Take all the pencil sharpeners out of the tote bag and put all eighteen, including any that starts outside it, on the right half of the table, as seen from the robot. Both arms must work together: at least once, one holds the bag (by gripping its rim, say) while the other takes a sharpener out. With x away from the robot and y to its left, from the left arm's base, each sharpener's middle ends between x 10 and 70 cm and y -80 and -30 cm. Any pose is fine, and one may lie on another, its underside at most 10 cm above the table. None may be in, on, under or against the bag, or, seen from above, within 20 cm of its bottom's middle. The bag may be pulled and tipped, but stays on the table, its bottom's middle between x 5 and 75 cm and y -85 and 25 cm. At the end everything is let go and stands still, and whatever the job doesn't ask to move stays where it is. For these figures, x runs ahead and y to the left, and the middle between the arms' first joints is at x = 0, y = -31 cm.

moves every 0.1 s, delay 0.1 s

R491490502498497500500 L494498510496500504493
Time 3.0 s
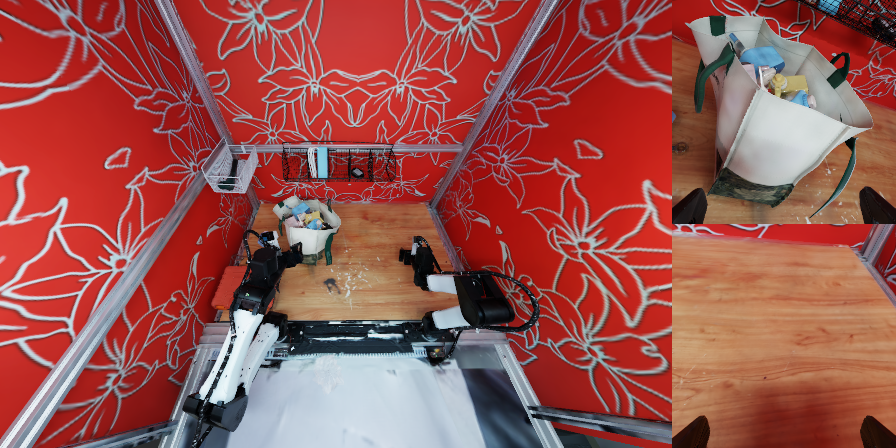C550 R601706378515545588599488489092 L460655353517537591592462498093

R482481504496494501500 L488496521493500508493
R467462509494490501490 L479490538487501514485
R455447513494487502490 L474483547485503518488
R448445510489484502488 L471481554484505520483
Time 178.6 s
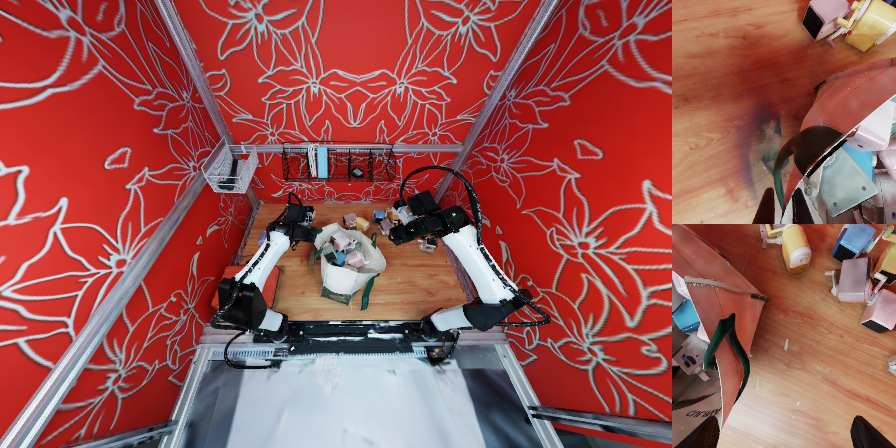C550 R564648359479588543589499545080 L479672378529581551594487469010

R440495464494476497500
R449497470496480497500
R457497474497482497500
R478499482497490498500
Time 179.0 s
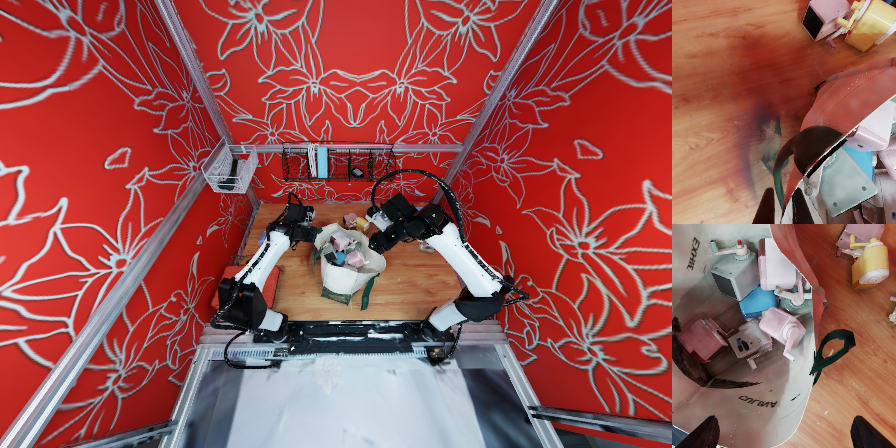C550 R545646351471589535575499566080 L479672378529581551594487469010

R493500488497495498500
R503501492497498498500
R504500493497498498500
R504500494497499498500
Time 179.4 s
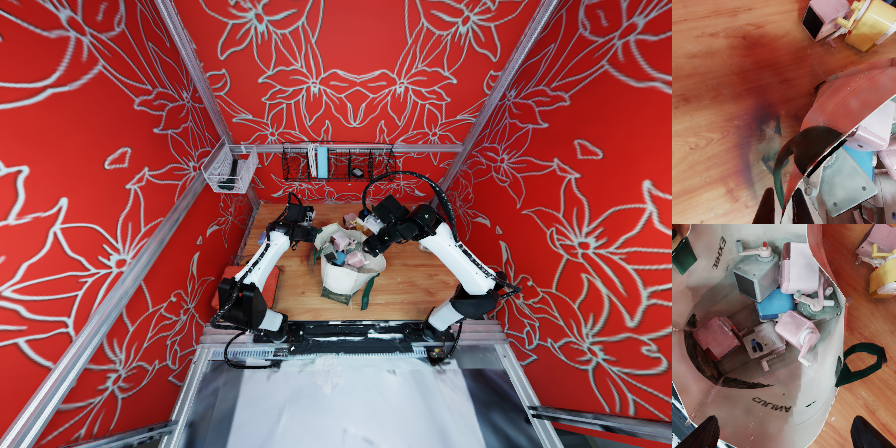C550 R539645348469589532570499571080 L479672378529581551594487469010

R504500494498498498500
R503501495498498498500
R502502496
R501501497
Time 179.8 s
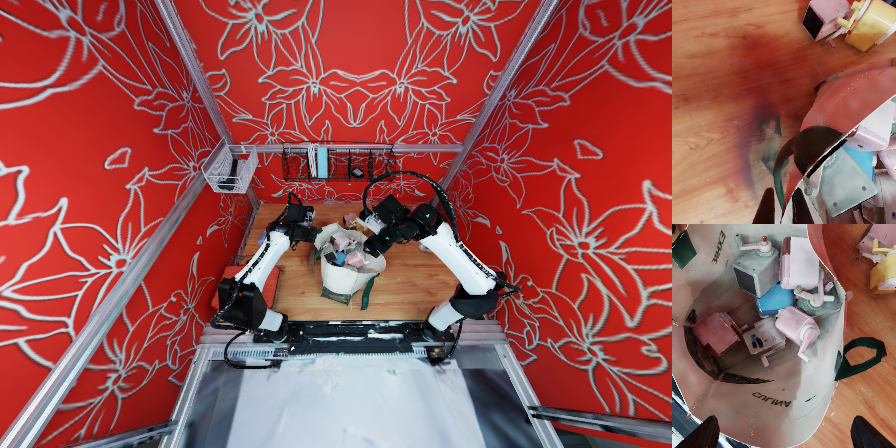C550 R540645348470590531570499571080 L479672378529581551594487469010

hold
hold
hold
hold
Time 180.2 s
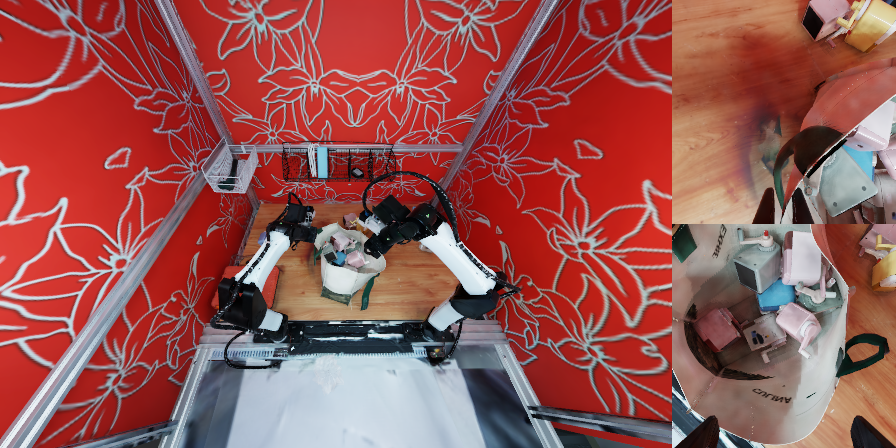C550 R540645347470591530569499572080 L479672378529581551594487469010

hold
R497508503501496496500
R495516506502491492500
R493530511503483485500
R491541515504477480500
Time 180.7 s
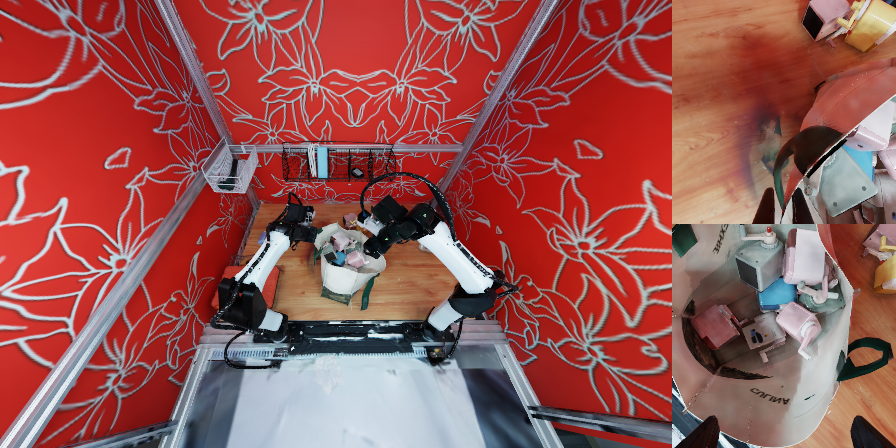C550 R540647348472592528565497576080 L479672378529581551594487469010

R489551518504471475500
R488555521505467473500
R489556523505464473500
R490556523505463473500
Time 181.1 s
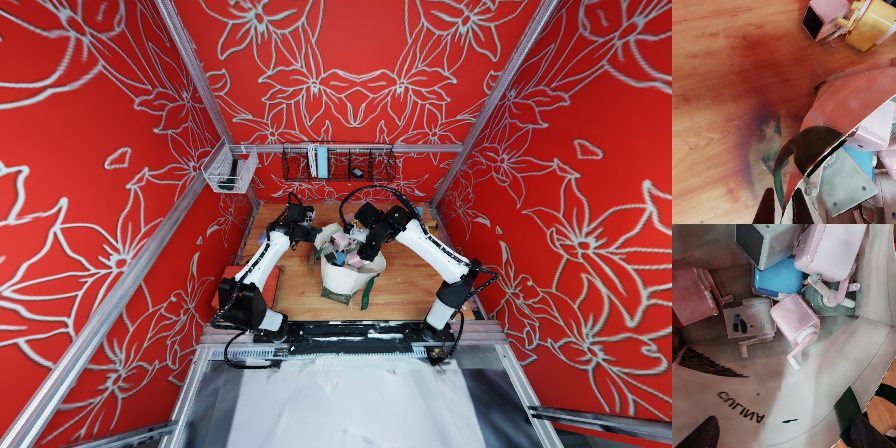C550 R536662353486596523539484591080 L479672378529581551594487469010

R491555523504462475500
R492555523502462476500
R494550520501467479500
R495544518500471482500
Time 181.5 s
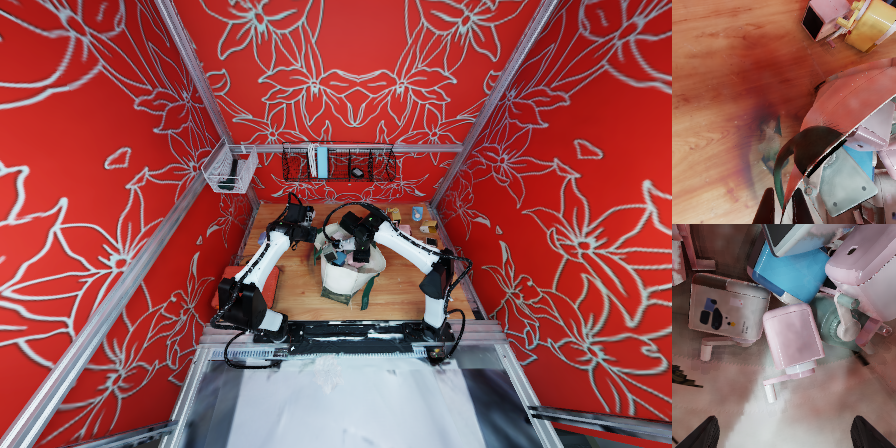C550 R532679361501598521500479598080 L479672378529581551594487469010

R499528510501480488500
R502515505501488493500
R503505501501493496500
R504503499501496496500
